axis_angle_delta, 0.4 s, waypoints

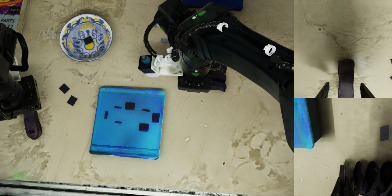R 309 -63 34, 0 -1 -100, 99 -11 0, 7. L 245 306 35, -2 0 -100, 30 -96 -1, 48. Camera 3 2 860, 31 4 -95, 1 -100 -4

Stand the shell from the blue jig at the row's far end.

right position: 0.2 0.0 -0.5; rotation: -0.32 -0.42 -0.85 0.5; gripper: 0.0
left position: 0.4 0.0 -0.2; rotation: -0.45 -0.89 0.00 1.0; gripper: 4.8
